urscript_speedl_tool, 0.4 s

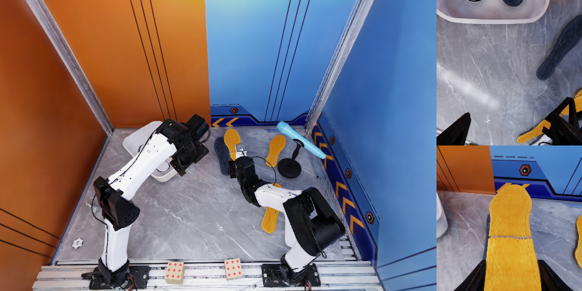R 78 739 552, -12 39 91, 99 -3 14, 56. L -108 658 475, 4 96 26, 72 -21 67, 90. Camera 878, -1 76 65, 100 1 0

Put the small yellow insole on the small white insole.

speedl(in_tool([0.036, -0.186, -0.131, 0.62, 0.20, -0.50]), a=5) # right
rq_move(153) # right
speedl(in_tool([0.000, -0.002, 0.001, 0.00, 0.00, -0.01]), a=5) # left
rq_move(0) # left
